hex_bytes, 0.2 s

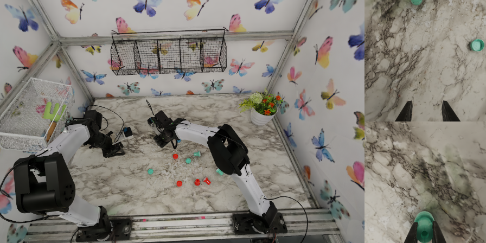R -120 770 488, -36 87 33, 68 1 74, 17. L -289 703 392, 38 91 17, 42 -1 -91, 37. Camera 808, -1 78 62, 100 1 0

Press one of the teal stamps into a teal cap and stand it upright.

86B7FA772800800800FFF8008008008008008009BA
